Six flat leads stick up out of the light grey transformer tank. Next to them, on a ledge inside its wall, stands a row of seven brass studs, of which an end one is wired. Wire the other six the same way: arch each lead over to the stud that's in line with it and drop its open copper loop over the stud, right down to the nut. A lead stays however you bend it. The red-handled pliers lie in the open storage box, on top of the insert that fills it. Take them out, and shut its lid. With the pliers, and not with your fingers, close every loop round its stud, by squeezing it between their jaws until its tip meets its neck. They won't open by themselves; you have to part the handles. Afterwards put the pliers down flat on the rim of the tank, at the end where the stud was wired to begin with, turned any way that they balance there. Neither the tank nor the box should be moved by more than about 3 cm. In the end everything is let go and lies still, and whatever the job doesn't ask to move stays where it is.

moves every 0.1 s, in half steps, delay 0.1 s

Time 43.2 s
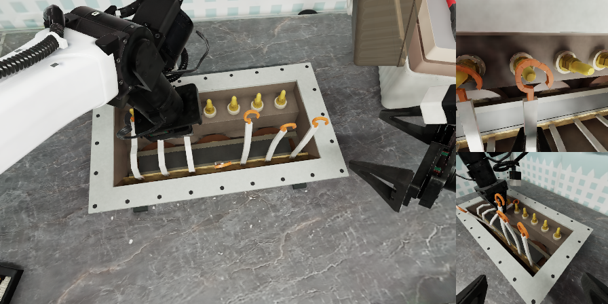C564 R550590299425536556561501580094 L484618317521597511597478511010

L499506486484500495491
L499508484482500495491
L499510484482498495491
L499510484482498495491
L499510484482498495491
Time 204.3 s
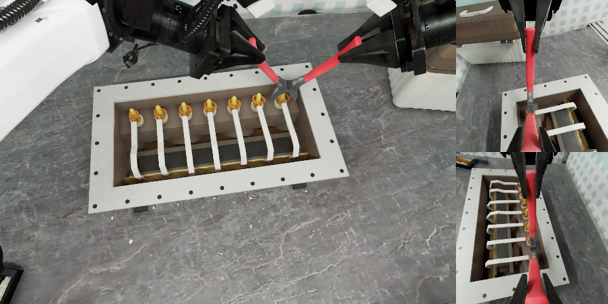C564 R543583331417555510502484599015 L515584330587548507499517401015

R478490498501500492490 L523488492501502510490
R470488497499498492490 L529488490501504506490
R466490495499498494490 L537490487502506504490
R462494495497496494490 L545494486500510502490
R458496493496496498490 L554492482500512500490
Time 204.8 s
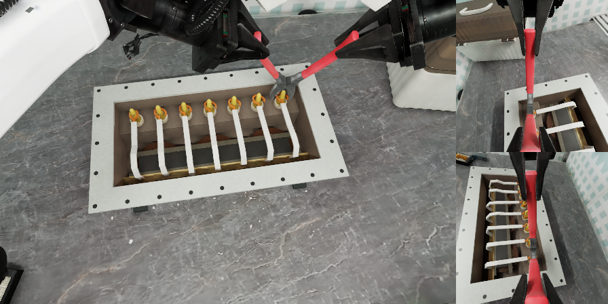C564 R540580330420559511500482598015 L516580329583554510500519402015

R462496495496496500490 L551496486500514496490
R460498493496494504490 L552498482501516492490
R456498494495492508490 L552498482499516490490
R454498492495490510490 L554496480499518488490
R451496492493490511490 L558494479499518488490
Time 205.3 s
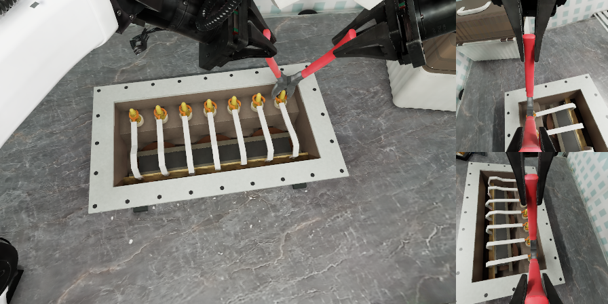C564 R540579330422562513500481598015 L518579329582556511499521402015

R447494490493488511490 L560492477501520488490
R443492489495488514490 L562492475501520486490
R443494489493488513490 L562492475501520486490
R447498490493488515490 L556496477499520486490
R451500492491490515490 L552498478499518488490
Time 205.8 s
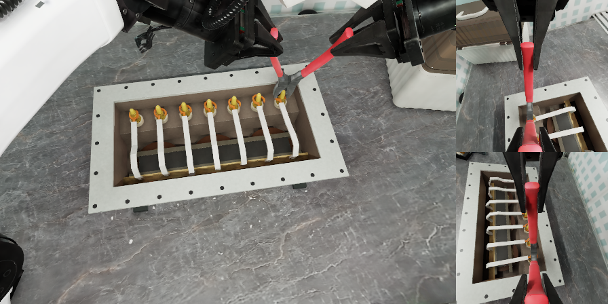C564 R538578329423562512499480598015 L520578328582556510497522402015

R453502492491490515490 L552498480499518488490
R454502492491490515490 L550498480499518488490
R456504492491490515490 L550500480497518488490
R458504493491490515490 L542500481497516488490
R458506494489490515490 L531504485497514490490
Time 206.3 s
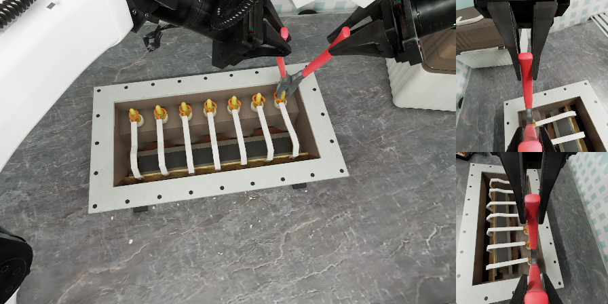C564 R537577329423562512499479598015 L523577328583555509495523403015

R458506494489492515490 L527504486497512490490
R458506494489492515490 L527504486497512490490
R458506494489492515490 L527504486497512490490
R474506500489496507490 L510504495494506498490
R488504505488502501490 L494506503492500503490
R499502510489506493490 L479506512491494509490
R507502513491508489490 L468508517489488513490
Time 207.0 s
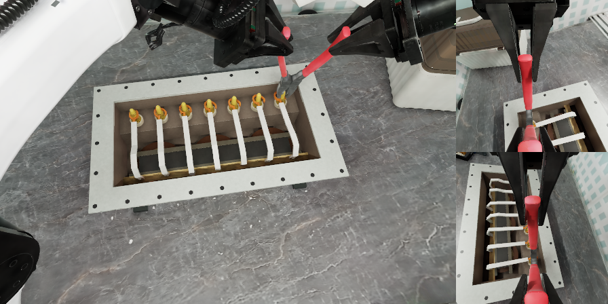C564 R538577329423563512499480598015 L524577328583555508495522403015

R511500513491510489490 L462508517491486513490
R513502511492508497490 L454512516491488507490
R517514513492506505490 L448522518490488499490
R517522511491504511490 L445532515488490497490
R519522512491504515490 L445532513489490493490
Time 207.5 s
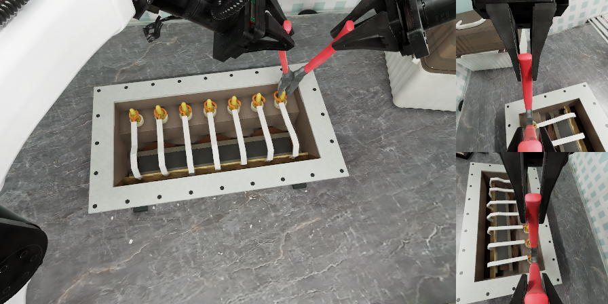C564 R538576329423563511499481598015 L523575328585552506494521402015

R517520513493502513490 L447528514492490497490
R515514515497502516490 L445522515494488498490
R515512515497502516490 L442520517494488498490
R513514515497502518490 L442524517492488497490
R511512515497502512490 L450522516492488501490
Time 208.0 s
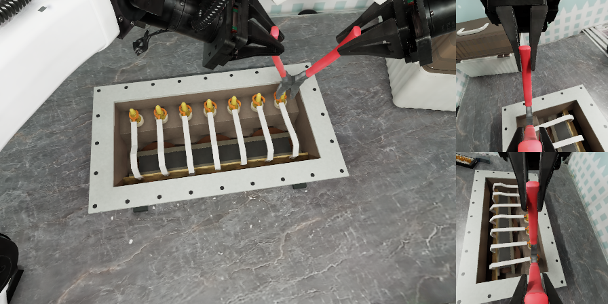C564 R541577329418557510500482598015 L520577328590544503493521402015

R509512515497502508490 L454520516494486505490
R505510514496502506490 L457520514493484509490
R503512514496502506490 L457522514491484509490
R503512514494504503490 L457522514491484511490
R503512512494504503490 L459522515491484511490
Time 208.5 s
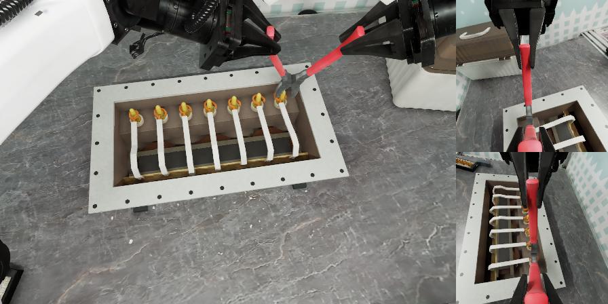C564 R541577329417555510499482598015 L519577328591542503494522403015

R503512512494504501490 L461522513491486511490
R505510510494506499490 L467520513491486511490
R509508509496506498490 L475520512493488511490
R511508507497508494490 L481522510493490509490
R512510505497506494490 L483522509493490509490
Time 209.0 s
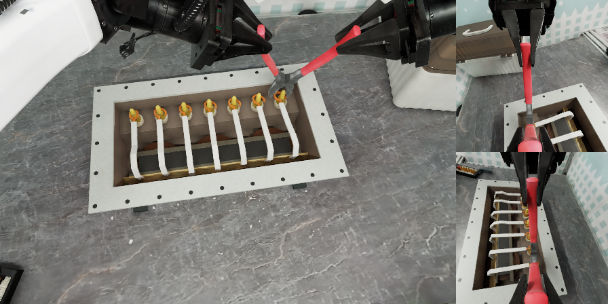C564 R540577330414551508499483598015 L516577329590543505496521402015

R512510505497506494490 L487522507493492509490
R510508503497506494490 L492518505495494508490
R510508503499504494490 L494516503496496506490
R510506503501504494490 L496514502498498506490
R510506503501502494490 L498512502
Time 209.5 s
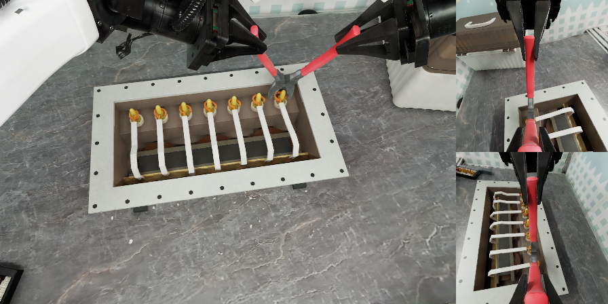C564 R540578330415551508500485599015 L515578329589545507498518402015

R510506503501502494490 L498510502
R510504503501502494490 L498510502
R510504503502502494490 L498510502
R508504503502502496490 L498510500498500500490
R504502502504500498490 L498510500498502496490
R502500500504498500490 L498510500499502492490
R500498500506498504490 L498508500501504488490
R498496500508496505490 L500504500503504486490
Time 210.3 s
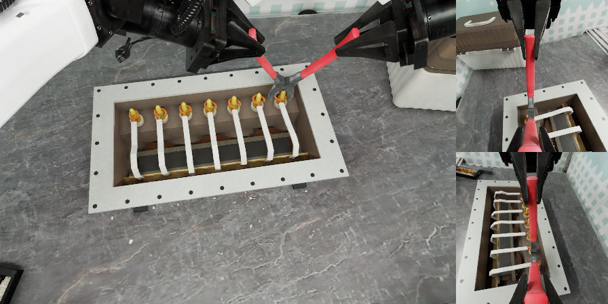C564 R540579330415551508500486599015 L514579329590543507499518402015

R494494498507496507490 L502502500503506486490
R496488500509496507490 L506496502503506488490
R496486500509496507490 L508492503503506490490
R496484500509496507490 L508490501503504490490
R496484498507496507490 L508490501503504492490
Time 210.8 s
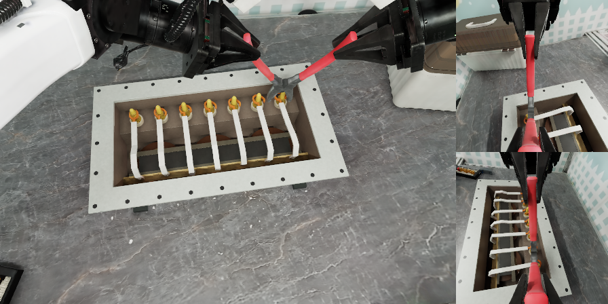C564 R540580330414551508500485599015 L513581329591541507499518402015

R496484498507496507490 L510490499503504492490
R496484496507496507490 L510490499501504494490
R496484496508496505490 L510490499501504494490
R496486496506496504490 L510490497501504494490
R494486496506496504490 L508492497501504494490
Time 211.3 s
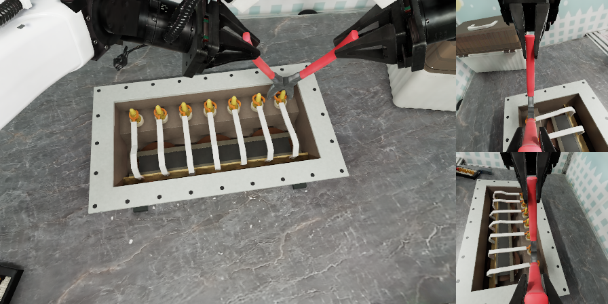C564 R540580330414550508500484599015 L513580330592540507499519402015

R492488495504498502490 L508492497501504494490
R493488493 L508494497498504496490
R493490493 L506496495498504496490
R493492493 L506496495
R493492493 L506496495
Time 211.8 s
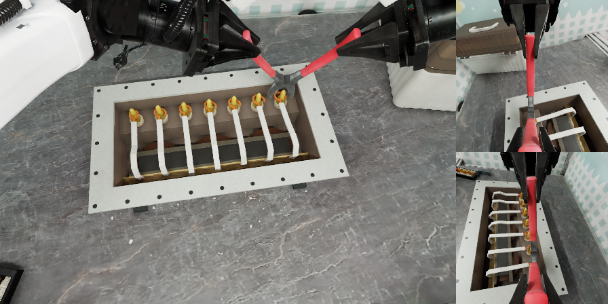C564 R541579330414549509501483599015 L513580330592538507499520402015

R492494495 L506498495
R494498498 L506500497
R494498498 L506500497
R494498498 L504500496
R494498498
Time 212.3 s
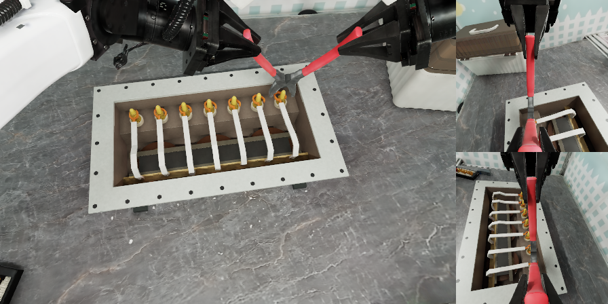C564 R541578330414550510501483599015 L513579330592538506499519402015

R494498499
R496500500
R496500500
R496500500
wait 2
R498506500 L500510502
R500514500 L500518502
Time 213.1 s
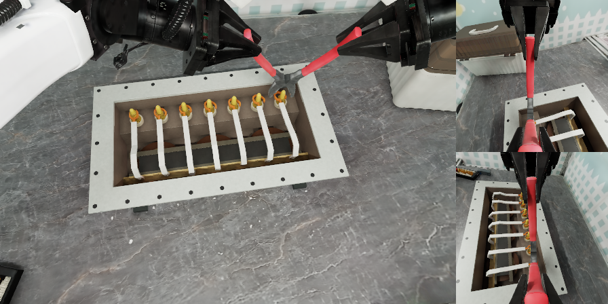C564 R541578330414549510501483598015 L513579330593537506499519402015

R500518500 L500524502
R502522500498500500490 L500528502
R504520500 L498528502
R504520500 L498530504500500498490
R506522502 L500532504
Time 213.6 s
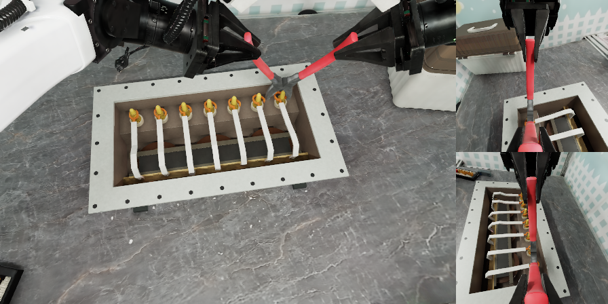C564 R540581330413548509501483599015 L513581330593538506499518402015

R506522501 L500532502
R506516501 L500528502
R504514500 L500524502
R504512500 L498524502
R504512500 L498522502
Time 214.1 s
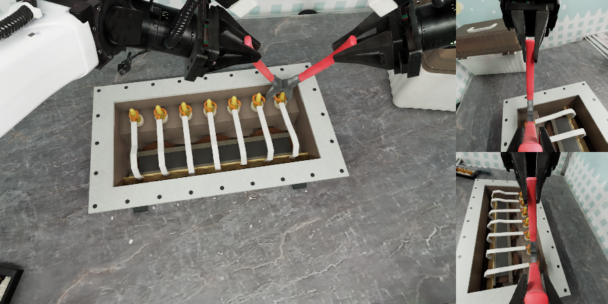C564 R541582330413548509501483599015 L513582330593536506499518402015

R504512500 L498520500
R504510500 L500518500
R504506500 L498516502
R504504500 L498514502
R502504502 L498512500
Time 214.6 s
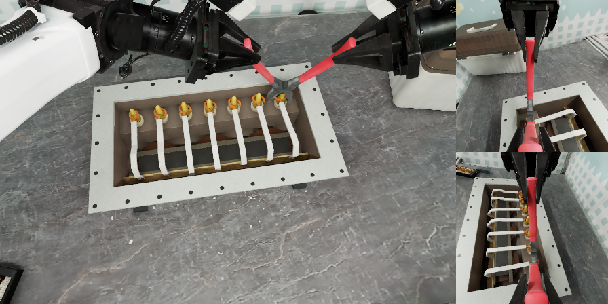C564 R541583330413549509501483599015 L514583330593535505499518402015

R502504502 L498512500
R502504502 L498512500
R502504502 L498512500
R502504502 L498510500
L498510500
L498508500
L498508500
L498508500
L498506500
L498506500
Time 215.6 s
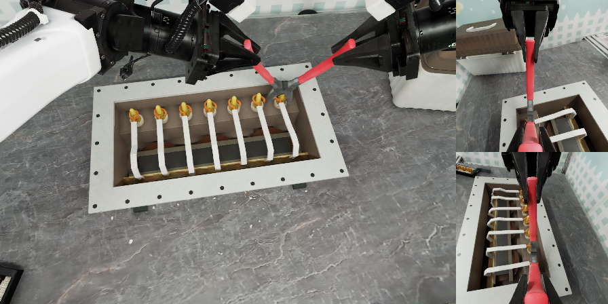C564 R541584330413549509501483599015 L514584330593535505499518402015

L498506500
L498506500
L498506500
L498506500
L498504500
L498504502
hold
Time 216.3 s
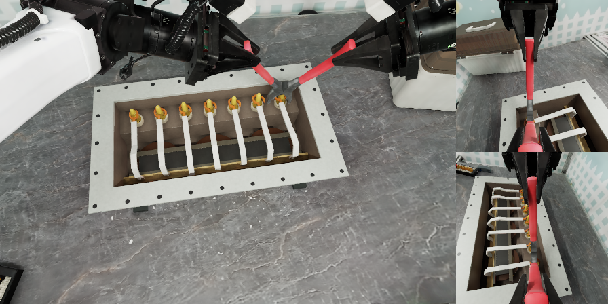C564 R541584330413549509500483599015 L513584330593536505498519402015

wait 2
R496496500498502498490 L506498501
R490494499499502494490 L512496499500502502490
R488494499499500492490 L518492498
R484492497499500492490 L520488500
R479490492500496496490 L529484492504504502490
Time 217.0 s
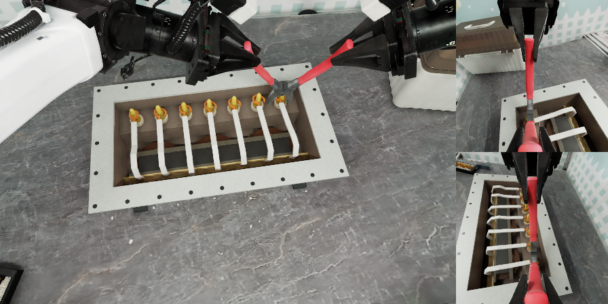C564 R540584330415553509500484599015 L514585330593537505498518402015

R471488490 L537482487504508500490
R465488487500494502490 L546480484506510501490
R457486484500492502490 L554478478508512501490
R451486482502488504490 L560478473508514499490
R446486479501486506490 L565478469508516495490
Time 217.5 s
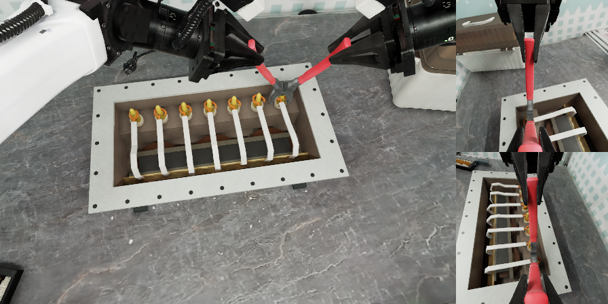C564 R539583331417555509500484599015 L515584330591541505498517402015

R442486479501486510490 L569478466511520491490
R434486476501484514490 L573476462511522489490
R436486477501484514490 L573476462511522489490
R436486477501484514490 L573476462511522489490
R438486477503484512490 L573476462511522489490
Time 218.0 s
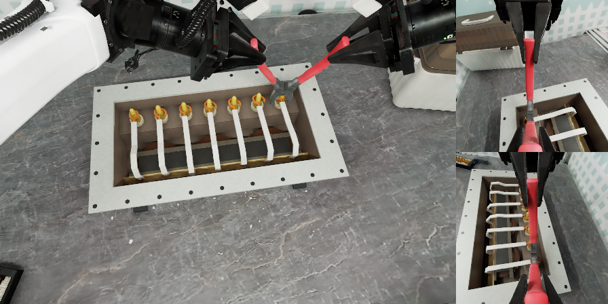C564 R539583331418556509500484599015 L515584330591542505498517402015

R436486477503484512490 L573476462511522491490
R450488480501486510490 L559478471511516493490
R461490485501490506490 L548482478508512495490
R469490487502492504490 L540484481508510495490
R469492487502492504490 L540484481506510495490
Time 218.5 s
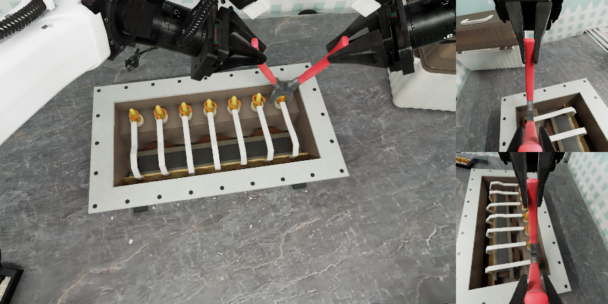C564 R539583331418557510501484599015 L516584330591542505498517401015

R475492488502492502490 L533484487506508497490
R481492490502494502490 L527486488506506497490
R485494491502496500490 L523486492506504499490
R489494493 L518488496504502498490
R495496494502498498490 L512488497504500500490
R498496496502500496490 L508490501
R500496496 L508490501504498500490
R500496496 L508490501
R498496496 L508490501
R498496496 L508490501
R500496496 L508490501
R500496496 L508490501
R500496496 L508490501
R500496498 L506490501
R500496498 L506490501
R500496498 L506490501
R500496498 L506490501
R500496498 L508490501
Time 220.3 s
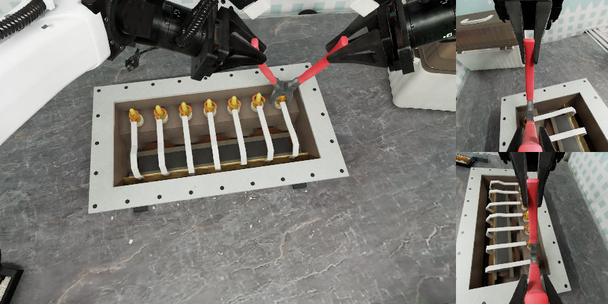C564 R539583331419558510501484599015 L516584330591542505498517402015

L506490501
L506490501
L504490500
L502490500
L502490502
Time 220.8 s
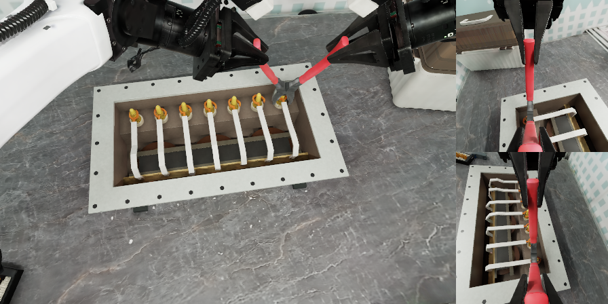C564 R539583330420559510501484599015 L516584330590543505498518402015

L502490502
L502490502
R502494498499498506490 L496486500501500494490
R506488499499498510490 L492480499501502490490
R508482499501498512490 L486478499499502486490
R510478499501498516490 L482472497500504482490
R508460499500496518490 L482454497500504482490
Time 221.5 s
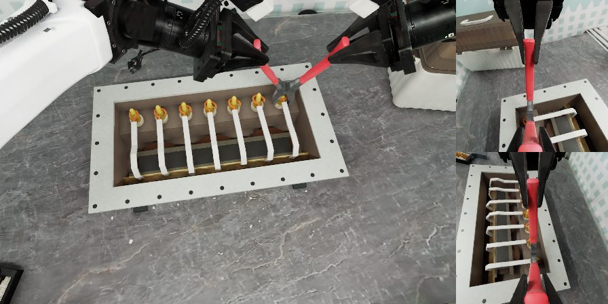C564 R539583330420559510500483599015 L516584330591542506498518402015

R506442501500498518490 L484436495499506484490
R506428502500498518490 L484422497499506484490
R504424502500498518490 L484416499501504486490
R488448501498494520490 L470438494499502490490
R468476497492492521490 L453462486492500495490
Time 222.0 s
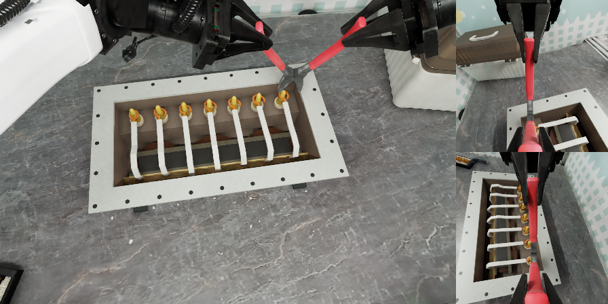C564 R541572330419558513500479598015 L517574330593536506498522403015

R456494496490490523490 L441478483490498497490
R448500500490490523490 L433484482490496499490
R446500499492490523490 L429484484494496499490
R448502502494490524490 L433484484494496499490
R462504503494492522490 L447488488494498498490
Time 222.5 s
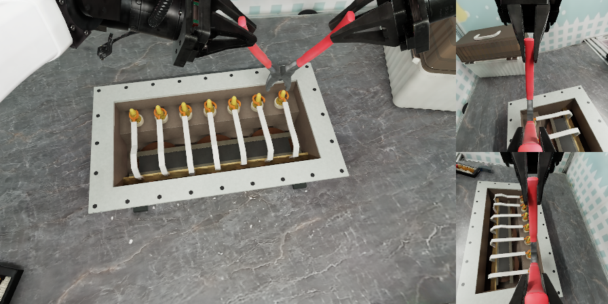C564 R534572329417555508498482598015 L509573328592538508500520402015

R476510504494494520490 L461494491496498496490
R486514505497494518490 L473502492497500494490
R492518505497496518490 L476504494497500494490
R493516507499496516490 L480502496499500494490
R495510508501496516490 L480496498501502494490
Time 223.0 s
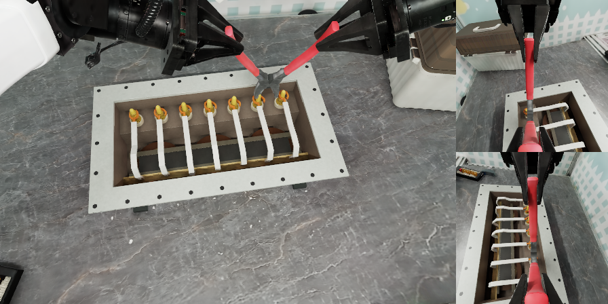C564 R532576328416553506497484599015 L507577327592540508501517401015

R493506507501496516490 L482494498503502492490
R495508508501496516490 L482494498503502492490
R496510506501496516490 L482498498501502492490
R496502506501496516490 L482490497501502492490
R494496503501496516490 L482484497501502492490
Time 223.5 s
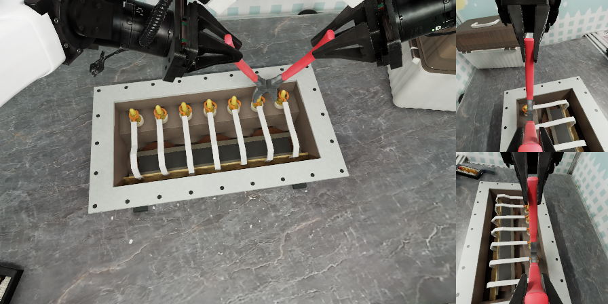C564 R532579329415553505496484599015 L506580327591540509502517402015

R494494503501496516490 L484482497503502492490
R494494503501496516490 L484482497501502492490
R494494503501496516490 L484480497501502492490
R494494503501496516490 L484480497501502492490
R496492504501498514490 L486480497501502494490
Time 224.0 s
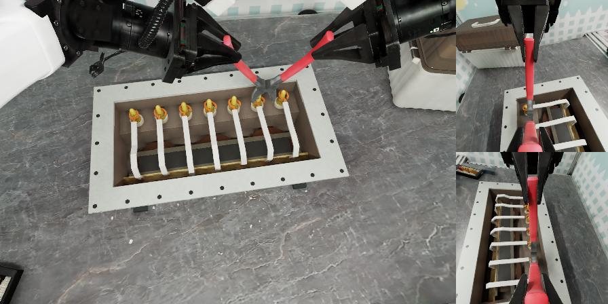C564 R532579329415552505496483599015 L506580327592539509502518402015

R496492502499498512490 L490480495501502494490
R496492502499498510490 L494482496
R498494500498498506490 L499486494
L502490494
L504494494
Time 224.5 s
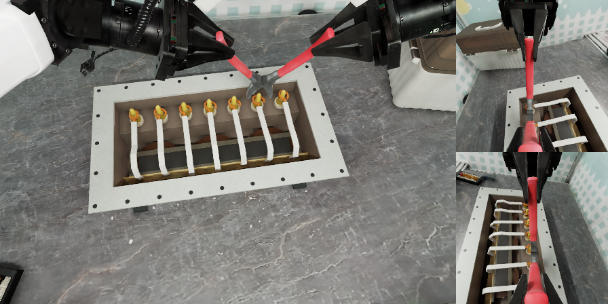C564 R531578329412547505496482598015 L504578328592537509502520402015

L504496494
L504496494
L504496496
L504496496
L504494498
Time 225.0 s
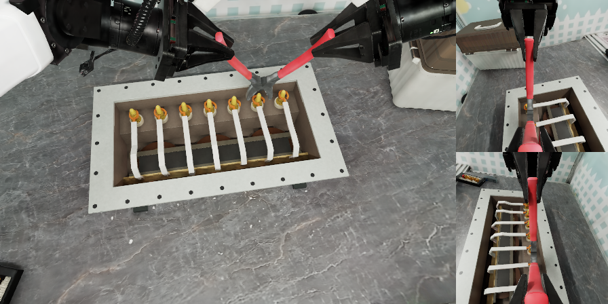C564 R531578329412547504496484599015 L504578327592538509502518402015

L504494500
L502494500
L502494500
L500494502
L500494502
L502494500
L502494500
L502494500
R500508502 L502504502
R502516502 L502512502
R502516502 L502512500
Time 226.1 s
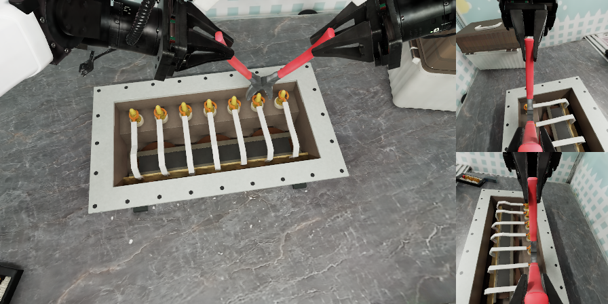C564 R531578329412547504496483598015 L504578328592537509502518402015

R502524498 L502520500
R502530496 L502524498498500502490
R502530496 L502526498
R502530496 L502526498
R502532496 L502528500
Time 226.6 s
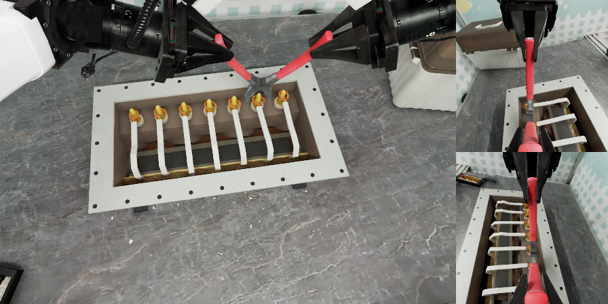C564 R531580330411546504496483598015 L503579328592537509503518402015

R504532496 L502530498500500504490
R504526496 L502524500
R504520496 L504520500
R504520496 L504518500
R504520496 L504520500
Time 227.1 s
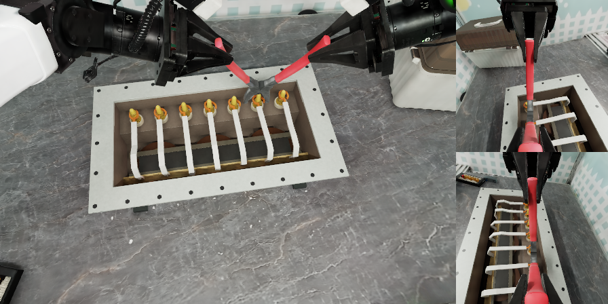C564 R531581330411545504496483598015 L503581328592537509503518402015

R504520496 L504520500
R504516496 L504518500
R504514496501502494490 L504514500
R504510496501502494490 L504512500
R504508498501502494490 L502512500
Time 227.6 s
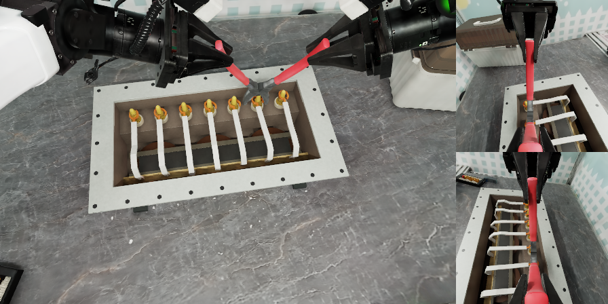C564 R531583329410544504496483599015 L504582327592538509503518402015

R506506501501502494490 L500508502
R506504501501502494490 L500506502
R504504500501502494490 L500506502
R504504498 L500506502
R504504498 L500506502
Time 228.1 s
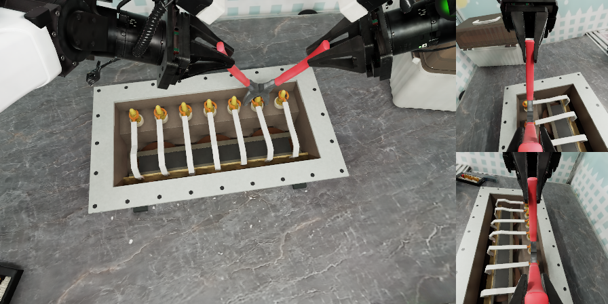C564 R531583329411545504496483598015 L504582327592538510503518402015

R504504500 L498504502
R502504498 L498504502
R502504500 L498506502
R502504500 L498506502
R502504500 L496504502
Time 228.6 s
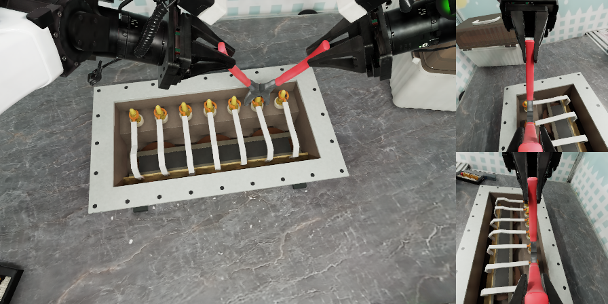C564 R531583329411546504496483598015 L504583327592538509503518402015

hold
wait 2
R496496498500500498490 L506500499
R490492497501500494490 L510500497500502504490
R484488495501500492490 L514498499
R482484497503500490490 L516496501501500506490
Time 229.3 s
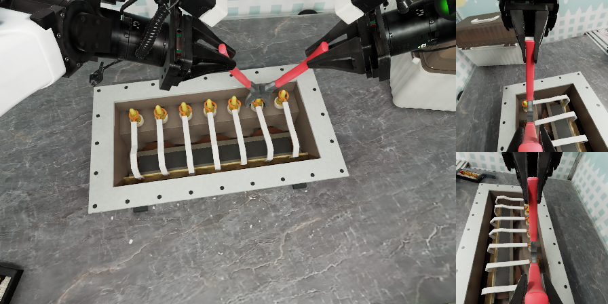C564 R531585329413549504496485599015 L505584327592539508502516401015

R478476496504498494490 L522486498504502504490
R472474494506496499490 L529484494506504504490
R467472491504494502490 L537484493506506504490
R461472489504492504490 L541482489506508502490
R453466486505488508490 L547478488508510501490
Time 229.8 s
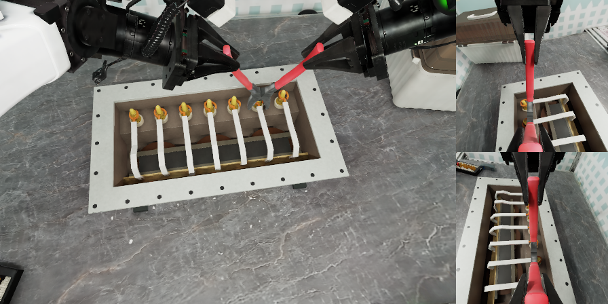C564 R530584328416555505496484599015 L506584327590543509502516401015

R447462484505486512490 L554472482508514499490
R439458481505484514490 L560468479508516497490
R434452478504480518490 L566464475508518495490
R436454479504480518490 L562468475509518493490
R440454479504480522490 L556470477509516491490
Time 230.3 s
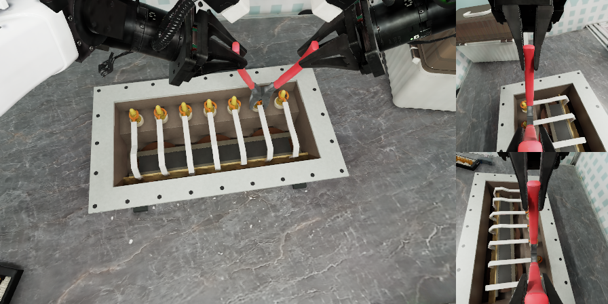C564 R528583328420559506496485599015 L509582327588546508500516401015

R439456481506480525490 L550472478509516491490
R439456481506480525490 L550472480509516491490
R453464486504484520490 L537478485508510495490
R463470491505486516490 L527484490506506497490
R468474493505488514490 L521488494506504499490
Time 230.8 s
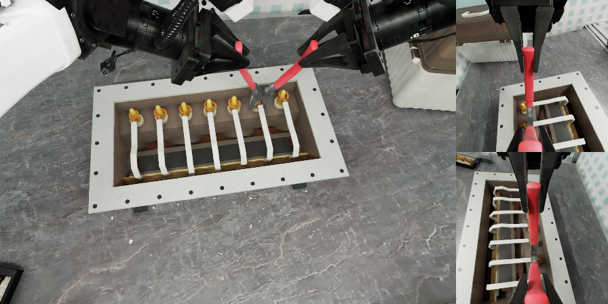C564 R528583328420560506496485599015 L509582327588546507500516401015

R469476491505488514490 L521488494506504499490
R474478494505490512490 L514492497506502501490
R478482496505492510490 L510494499504500500490
R484484499505494508490 L506498501504498502490
R488488499503496506490 L502500504
R492490501503496506490 L498502506504496504490
R496492504504498504490 L493504507503494506490
R496492504 L493504507501494506490
R496492502 L493504507503494506490
R494492501504498504490 L493504507503494506490
R494492501504498504490 L493504507503494506490
R494492501504498504490 L493504507501494506490
R496492502504498504490 L493504507501494506490
R496492502504498504490 L493504507503494506490
R496492502 L493504507502494504490
R494494501 L494504505502494504490
R496494502 L494504505502494504490
R496494502 L496504506502496504490
R496494502 L496502504
R496494502 L496502504
R496492502 L498502504
R496492504 L498502504
